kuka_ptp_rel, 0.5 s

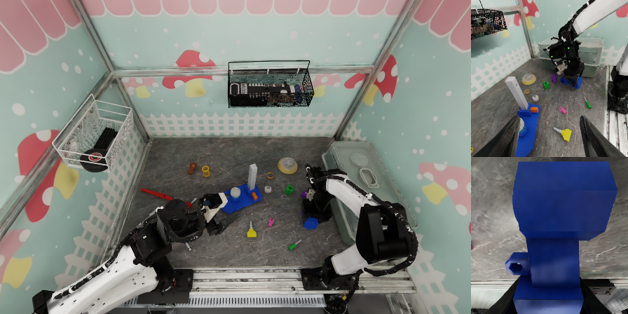R joints 6 90 58 -72 -7 15, 201 -264 72, -24 8 -97, -17 -99 -4, 51. L joints -52 38 38 -13 10 9, 163 61 287, 48 -85 -21, -88 -46 -11, 66. Camera -115 47 883, 63 -1 -78, -1 -100 0

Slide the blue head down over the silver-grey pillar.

R: PTP_REL {A1 4.08, A2 -2.78, A3 2.71, A4 -1.18, A5 -0.60, A6 -13.24}
R: GRIP(38.3)
L: PTP_REL {A1 2.63, A2 18.68, A3 -26.69, A4 54.83, A5 0.33, A6 -1.72}
L: GRIP(66.5)
